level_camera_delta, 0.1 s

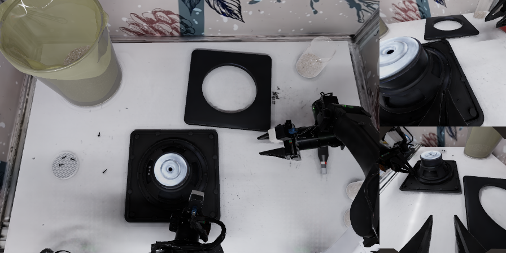R 196 751 187, -88 48 -5, -6 1 100, 41. L 6 787 40, 20 53 82, 97 1 -25, 7. Camera 848, -1 95 31, 100 1 0

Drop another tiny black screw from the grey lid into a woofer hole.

R500500500500500500499 L500510502498501501493
